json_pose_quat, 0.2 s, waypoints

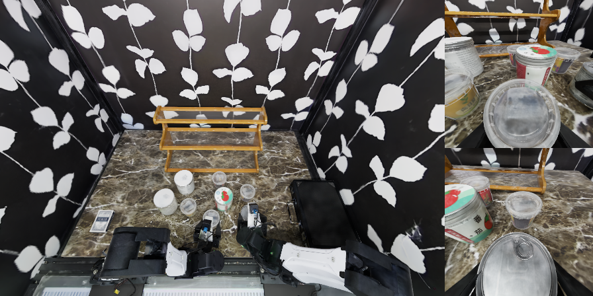R 199 -179 39, 87 9 -49, 10 -100 -1, 74. L 177 -20 30, 95 -19 -23, -20 -98 1, 58. Camera -54 -59 797, 64 -1 -77, 0 -100 1
{"right": {"position": [0.199, -0.179, 0.039], "rotation": [0.028, -0.862, -0.041, -0.504], "gripper": 0.074}, "left": {"position": [0.177, -0.020, 0.030], "rotation": [0.064, 0.782, -0.076, 0.615], "gripper": 0.058}}

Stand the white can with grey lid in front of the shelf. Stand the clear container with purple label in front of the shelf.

{"right": {"position": [0.196, -0.182, 0.035], "rotation": [0.022, -0.867, -0.049, -0.496], "gripper": 0.060}, "left": {"position": [0.177, -0.018, 0.025], "rotation": [0.058, 0.786, -0.087, 0.610], "gripper": 0.043}}
